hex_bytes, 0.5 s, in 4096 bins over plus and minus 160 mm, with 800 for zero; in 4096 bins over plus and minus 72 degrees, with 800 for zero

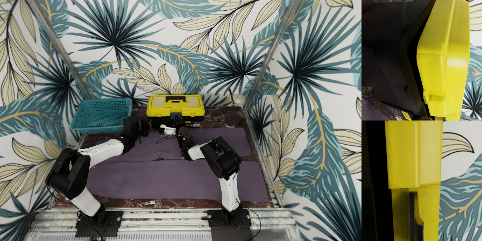R -14 714 604, -23 -1 97, -1 -100 -1, 5. L -171 712 578, 30 38 87, 13 -92 36, 0. Camera 891, 1 77 63, 100 -1 0

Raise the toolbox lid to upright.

7FE9BE8A882480980EFFF800800800800800800FFF
